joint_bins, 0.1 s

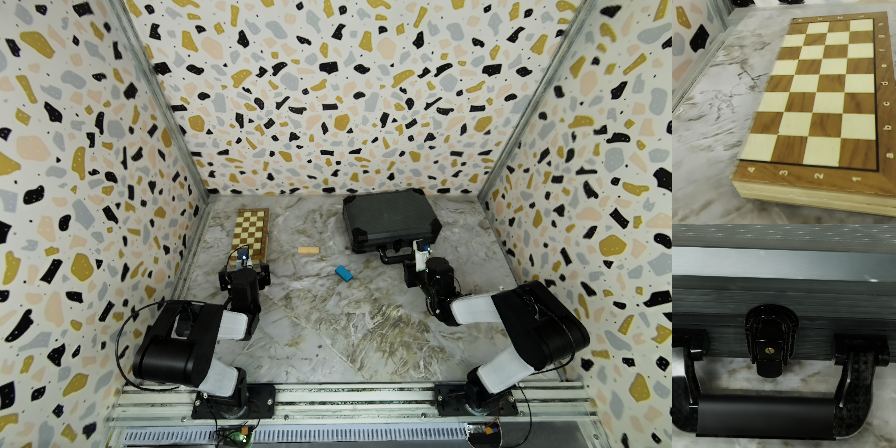R joints 20 92 24 41 8 4, 380 -198 84, 88 16 -44, 18 -98 2, 46. L joints -6 86 14 50 -25 0, 352 336 101, 89 32 -32, 29 -95 -15, 98. Camera -136 69 877, 65 -2 -76, -1 -100 2

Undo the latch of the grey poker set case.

128 128 128 128 128 128 120 128 128 128 128 128 128 255
